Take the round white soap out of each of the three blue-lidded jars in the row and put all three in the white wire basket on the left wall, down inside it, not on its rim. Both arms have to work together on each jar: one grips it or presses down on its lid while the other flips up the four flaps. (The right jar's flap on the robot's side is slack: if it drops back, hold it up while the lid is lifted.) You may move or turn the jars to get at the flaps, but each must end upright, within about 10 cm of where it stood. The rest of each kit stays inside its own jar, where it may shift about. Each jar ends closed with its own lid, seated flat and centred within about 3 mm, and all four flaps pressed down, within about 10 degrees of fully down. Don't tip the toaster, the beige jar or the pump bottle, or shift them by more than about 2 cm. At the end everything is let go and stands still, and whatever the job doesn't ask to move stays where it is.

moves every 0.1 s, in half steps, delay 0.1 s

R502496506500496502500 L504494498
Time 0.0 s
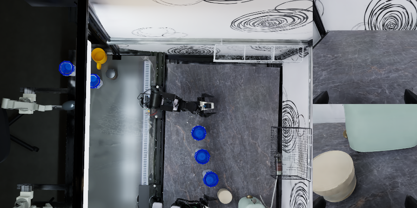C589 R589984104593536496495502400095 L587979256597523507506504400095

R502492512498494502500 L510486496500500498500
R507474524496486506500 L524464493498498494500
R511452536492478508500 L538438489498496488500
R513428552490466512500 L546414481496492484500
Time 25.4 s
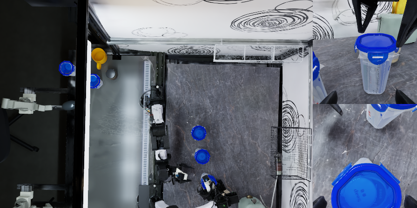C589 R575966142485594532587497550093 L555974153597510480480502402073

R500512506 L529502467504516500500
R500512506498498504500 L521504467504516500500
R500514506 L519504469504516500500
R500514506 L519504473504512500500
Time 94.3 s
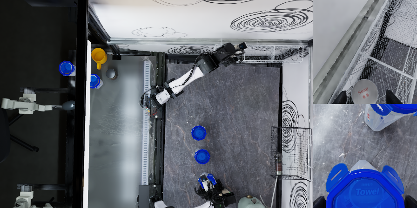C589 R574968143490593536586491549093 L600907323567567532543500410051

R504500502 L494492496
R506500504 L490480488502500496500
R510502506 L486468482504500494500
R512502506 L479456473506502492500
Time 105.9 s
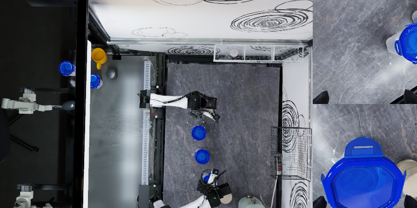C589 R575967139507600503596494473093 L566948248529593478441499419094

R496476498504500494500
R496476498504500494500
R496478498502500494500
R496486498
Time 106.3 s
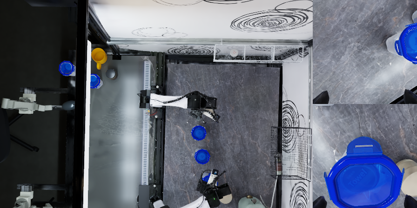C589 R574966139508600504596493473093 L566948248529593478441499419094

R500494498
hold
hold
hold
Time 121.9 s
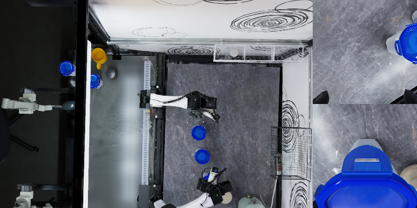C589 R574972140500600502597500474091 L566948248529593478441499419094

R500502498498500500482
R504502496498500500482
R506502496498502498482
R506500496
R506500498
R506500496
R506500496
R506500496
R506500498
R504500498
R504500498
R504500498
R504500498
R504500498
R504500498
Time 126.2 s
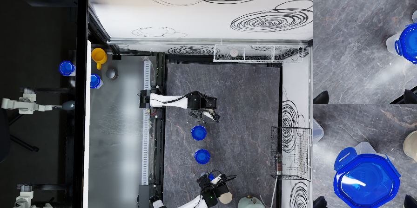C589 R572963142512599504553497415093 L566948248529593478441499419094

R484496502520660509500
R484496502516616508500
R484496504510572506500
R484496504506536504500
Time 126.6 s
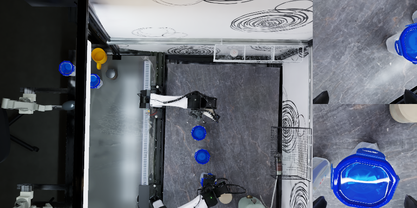C589 R573963143511599503484505401093 L566948248529593478441499419094

R484496504504518504500
R484496504504508502500
R486496504
R486496504
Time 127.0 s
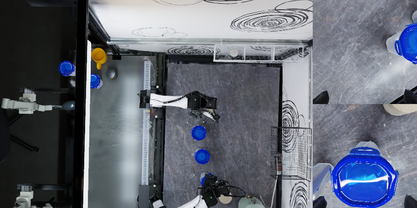C589 R572963143511599504475506403093 L566948248529593478441499419094

R492498502
R494502500
hold
hold
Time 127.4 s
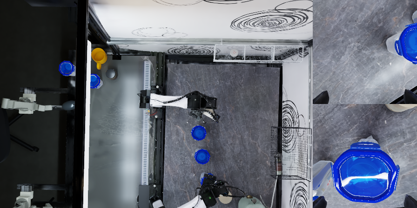C589 R571963144511599505475507403093 L566948248529593478441499419094

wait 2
R502502500
R502504502500498502500
R500510502498498504500
R500514504498496506500
R502520504496496506500
R502526504494496508500
R504530504494498510500
R504532502494498510500
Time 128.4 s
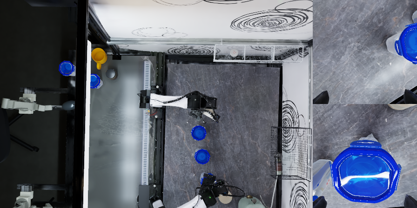C589 R570964144509600504476506403093 L566948248529593478441499419094

R504530502494498510500
R504528500494498508500
R504528500494498510500
R504528500494498510500
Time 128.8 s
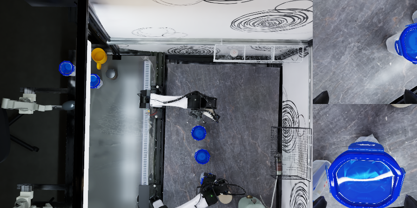C589 R570966144507600503476505403093 L566948248529593478441499419094

R504528502494498510500
R506526502496498508500
R506524502496498506500
R506526502496498506500
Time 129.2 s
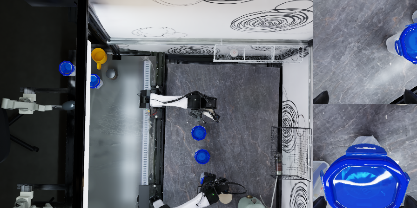C589 R570968144504600502476503403093 L566948248529593478441499419094

R506524502496498506500
R504526502496498508500
R504522500496498506500
R504520500496498506500
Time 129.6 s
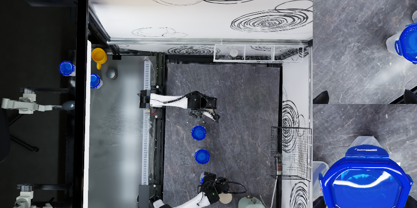C589 R570969144503600501476502403094 L566948248529593478441499419094

R504518500496498504500
R504518500496500504500
R504516500
R502510498
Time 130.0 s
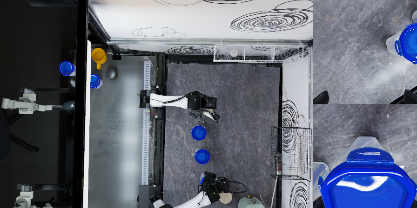C589 R571971145501600501476501403094 L566948248529593478441499419094

R502506498
hold
hold
R502500498498500500476
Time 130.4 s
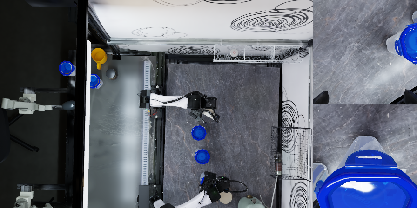C589 R571972145500600500476501403094 L566948248529593478441499419094

R502500498500500500476
R502498500500500500482
R502498500500500500482
R502498500500500500482
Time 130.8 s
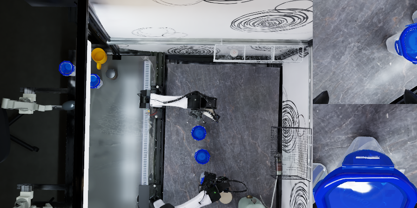C589 R571972145500600500476500403088 L566948248529593478441499419094

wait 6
R500496500
R500494500502500498490
R500490500502500496490
R500484500504500494490
R500478500504500492490
R500472500506500490490
R500468500506500488490
R500462500506500486490
R504460498508500486490
R508460496508502486490
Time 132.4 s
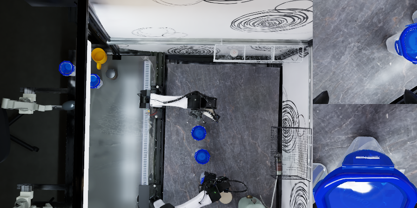C589 R571971144501600500476500403088 L566948248529593478441499419094

R520462501508502488490
R532464507506500488490
R546466513506500490490
R554480513504502494490
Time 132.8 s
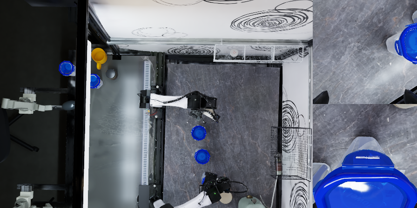C589 R574968146504600501477502403088 L566948248529593478441499419094

R554490511
R552490511
R548486509
R544482509
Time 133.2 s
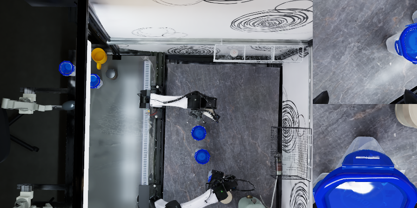C589 R583969149504600501477502403088 L566948248529593478441499419094

R530482503
R520486499500500498490
R514490498
R510494498500500502490
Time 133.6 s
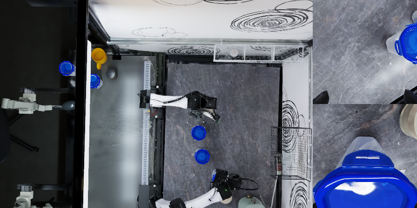C589 R587969150504600501477502403088 L566948248529593478441499419094

R508498498
R504498496500502500490
R504496496502502500490
R504496496
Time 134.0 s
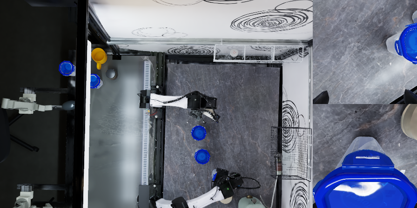C589 R588971150502600500477500403088 L566948248529593478441499419094

R504498496502502500490
R504496498
R504500498500502500490
R504502498
R504506498500502502490
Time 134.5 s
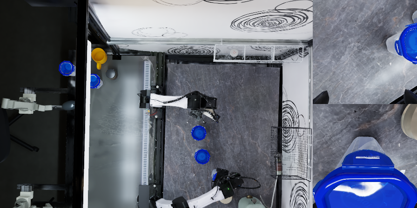C589 R588972150501600500477500403088 L566948248529593478441499419094

R502506498
R502508498
R502506498
R502506496
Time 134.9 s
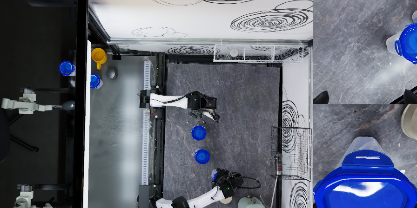C589 R588972150501600500477500403088 L566948248529593478441499419094

R502506498
R502506498
R502506498
R502506498
R502506498
R500506498
R500506498
R500506498
R498506498
R498506498
R498506498
R498506498498500502514 L500502496500502498500
R498504498498500502507 L498502492500504498500
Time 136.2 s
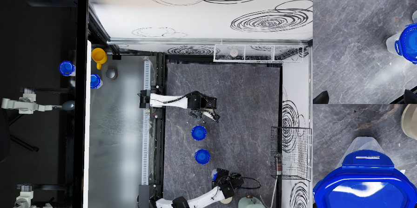C589 R588972150500600500477500403089 L566948248529593478441499419094

R498504498498500502506 L497508476500512498500
R498492500 L495512464500518496500
R498476502504500494500 L493518446500526494500
R500472502504500494500 L492522436498530492500
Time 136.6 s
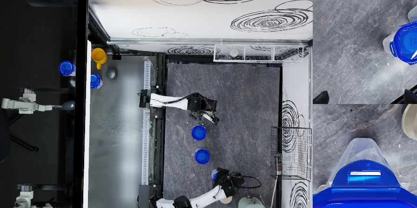C589 R589976149498600498476498403093 L565950243527593476435499424094

R498468502504500492500 L492522424498536490500
R498464502504500492500 L492522420496540488500
R498464502504500492500 L498512440496530488500
R498462502506500490500 L498514440496530486500
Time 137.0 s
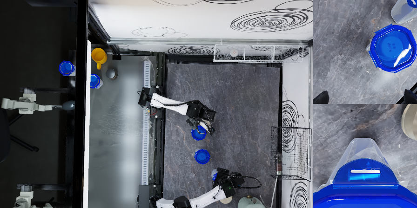C589 R589975149498600499476498403093 L563954232524593472423500436094

R498462502506500490500 L496516432496534484500
R498464502504500490500 L497514444496528488500
R498462502506500490500 L497510446498526486500
R498462502506500490500 L501508450498524486500
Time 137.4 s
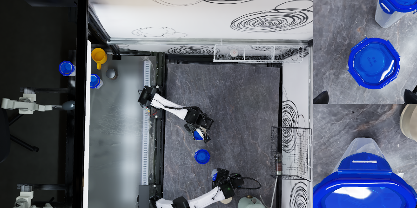C589 R589972149501600500476500403093 L561957222523591467414503449094

R498456502506500488500 L499512456498522488500
R498450502506500488500 L501510468500518490500
R494446504508498486500 L508508486500510492500
R492444508508496484500 L508506494500504494500
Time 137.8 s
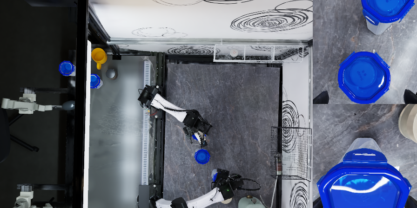C589 R589969149503600501476502403093 L560958216523590463410506458094

R490442514505494478500 L506508498
R489444520503490470500 L504506498
R485450530501486460500 L504506500
R485454544501482452500 L504504500
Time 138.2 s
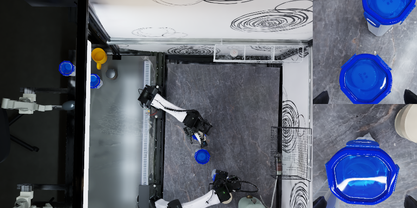C589 R586964149511599502478504402093 L561958216524590463410507458094

R487454550501480444500 L502504500
R497452552500480438500
R499452554500482436495
R501448556502482434495
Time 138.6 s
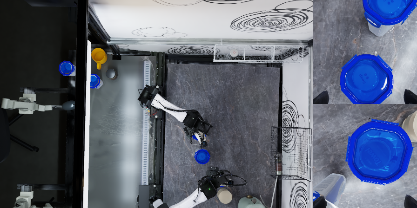C589 R580961155531595501492504400093 L561959216525590463409508458094

R500446560502482434494
R496444564502482434500
R488442570502482432494
R480440575502482432500
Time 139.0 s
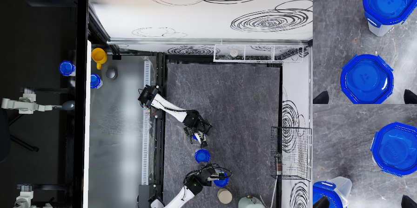C589 R574959164557582505506501400085 L561959216525590463409508459094

R470442573504482436487
R466442569506486438489
R471446555509492448494
R465454551513494450500
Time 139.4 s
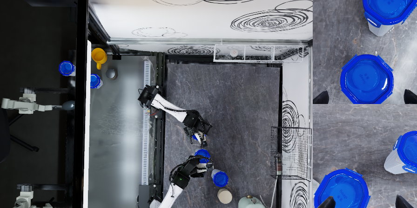C589 R566958173572569510518496402073 L561959216525590463409508459094

R459462551515494452500
R451470551515494454500
R451476555519494454500
R453482555523496453500
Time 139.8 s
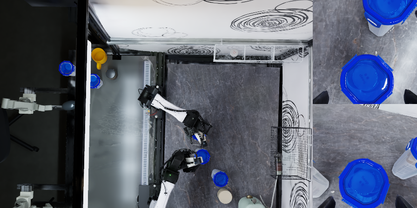C589 R557959180583554516525491403073 L561959216525590463409508459094

R451492557523496455500
R469484547521500465500
R475490553523500469500
R475496557525500469500
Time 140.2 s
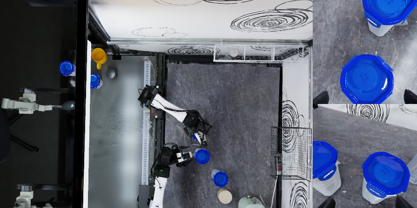C589 R549962188590537523528491404073 L561959216525590463409508459094

R462512567523498467500
R471504553519498473500
R479496551521500475500
R487488548525502479500
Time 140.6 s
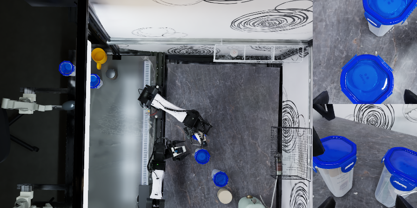C589 R545969195593526526530490405073 L561959216525590463409508459094

R483496550523500479500
R481500544520498483500
R485494536520498485500
R487490530518500488500
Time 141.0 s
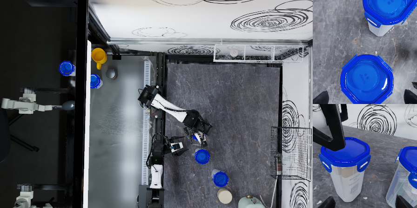C589 R543972202594517528530492405073 L561959216525590463409508459094

R489492526516500490500
R489494522514500492500
R489492522514498494500
R489490520514498494500
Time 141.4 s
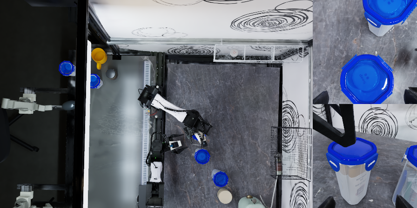C589 R543974204595513529530493405073 L561959216525590463409508459094

R489492520512498494500
R489496520512498494500
R488494518510498496500
R490488514510498498500
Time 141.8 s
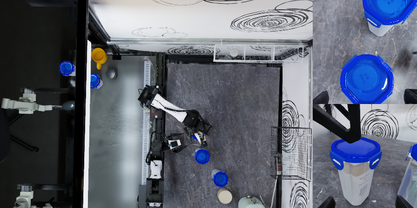C589 R542976205595511529530494405073 L561959216525590463409508459094

R490482512510498498500
R490482512510498498500
R490482512510498498500
R490484512510498498500
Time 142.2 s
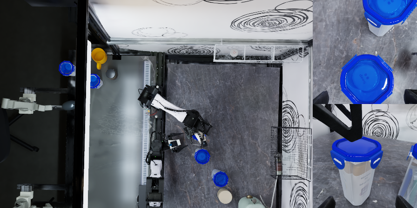C589 R542976206595510529530495405073 L561959216525590463409508459094

R492488510508500500500
R496492508
R498496506
hold
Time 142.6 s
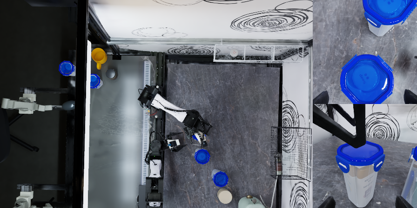C589 R541974207595508530530498405073 L561959216525590463409508459094

hold
R500504500
hold
hold
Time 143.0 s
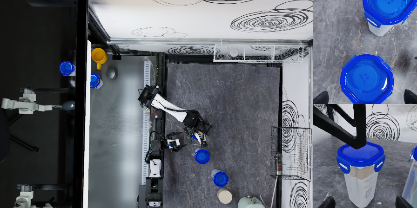C589 R541974207595508530530499405073 L561959216525590463409508459094

hold
hold
hold
hold
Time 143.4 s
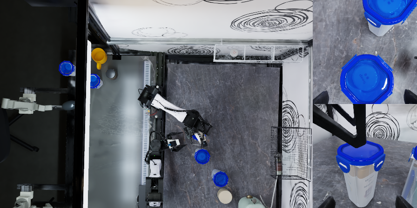C589 R541974207595509529530498405073 L561959216525590463409508459094

L500502498502502500500
L502504496
L504508494502502504500
L506510492502502504500
L508510492504502504500
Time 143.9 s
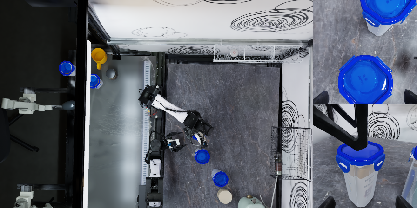C589 R541974207595509529530498405073 L561960215523590464409507460094

L508508490502502504500
L508508492502502504500
L510506494502500502500
L510504496502500502500
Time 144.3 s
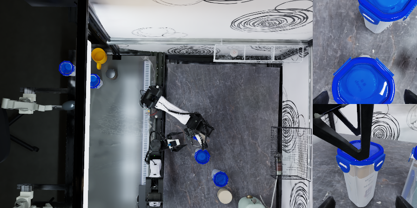C589 R541974207595509529530498405073 L561964214518593466408503460094

L510504496502500502500
L510504496
L510504496502500502500
L510502496
